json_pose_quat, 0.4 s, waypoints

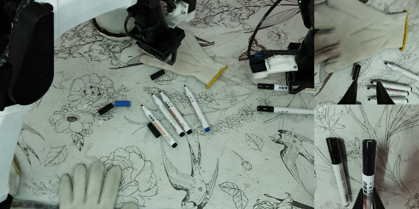R 352 -275 34, -3 2 -100, 100 -1 -3, 12. L 384 13 74, 7 -25 -97, -59 -79 16, 28. Camera -108 -5 703, 51 4 -86, 7 -100 0
{"right": {"position": [0.352, -0.275, 0.034], "rotation": [0.019, -0.710, -0.704, 0.005], "gripper": 0.012}, "left": {"position": [0.384, 0.013, 0.074], "rotation": [0.109, 0.943, -0.305, 0.072], "gripper": 0.028}}

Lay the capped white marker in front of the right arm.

{"right": {"position": [0.351, -0.279, 0.038], "rotation": [0.003, -0.704, -0.710, 0.006], "gripper": 0.000}, "left": {"position": [0.381, 0.035, 0.051], "rotation": [0.022, 0.914, -0.405, 0.004]}}
